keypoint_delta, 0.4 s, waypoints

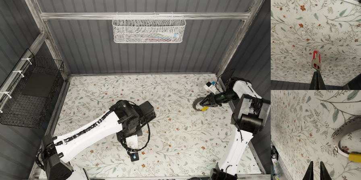R 391 794 538, -70 70 12, 71 67 22, 14. L -38 680 293, -5 99 16, -97 -1 -23, 2. Camera 884, -1 77 63, 100 1 0

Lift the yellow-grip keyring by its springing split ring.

R515517504492490494497499487 L500500500504500501495500499
